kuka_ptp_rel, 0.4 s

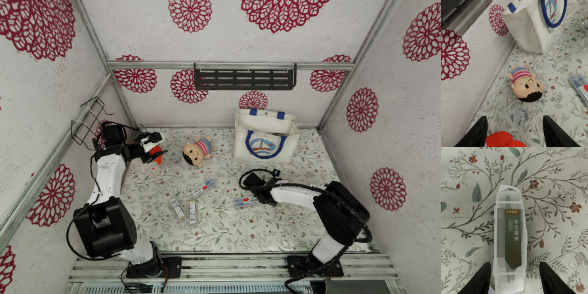R joints 41 99 52 -36 32 68, 289 -172 41, 46 -32 -83, -51 -86 4, 54. L joints 18 88 75 -36 53 75, 399 296 267, 63 -64 -45, -77 -42 -47, 58. Camera -128 59 886, 64 -1 -77, -1 -100 0

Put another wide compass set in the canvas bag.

R: PTP_REL {A1 0.42, A2 3.36, A3 -2.77, A4 6.20, A5 0.43, A6 0.06}
R: GRIP(54.9)
L: GRIP(58.2)
